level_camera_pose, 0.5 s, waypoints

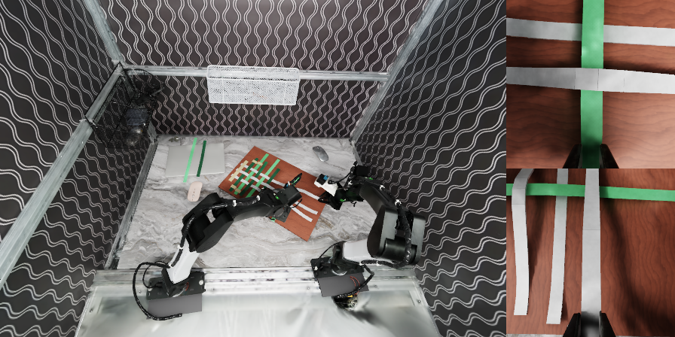R 338 807 447, -48 82 30, 55 2 84, 14. L 145 843 400, 20 91 36, 87 0 -49, 14. Camera 885, 4 80 60, 100 -4 0
R584702362452582530555502584014 L536711350520591536587500451014

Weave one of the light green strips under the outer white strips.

R585701362452582531555501584009 L522713358514596524586500449007
